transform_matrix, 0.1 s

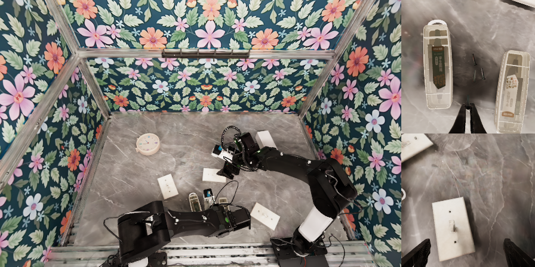R 345 -53 94, 31 55 -78, 91 -40 7, 88. L 135 26 53, 45 5 -89, 12 -99 1, 5. Camera -108 106 923, 61 -8 -79, -11 -99 2
right matrix: 0.273 0.912 0.306 0.345 0.732 -0.404 0.549 -0.053 0.624 0.074 -0.778 0.094; gripper: 0.088
left matrix: 0.888 0.117 0.445 0.135 0.108 -0.993 0.045 0.026 0.448 0.008 -0.894 0.053; gripper: 0.005

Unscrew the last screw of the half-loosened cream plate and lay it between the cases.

right matrix: 0.234 0.959 0.158 0.328 0.811 -0.282 0.512 -0.053 0.536 0.009 -0.844 0.072; gripper: 0.087
left matrix: 0.850 0.029 0.526 0.141 0.027 -1.000 0.011 0.020 0.526 0.005 -0.850 0.039; gripper: 0.000
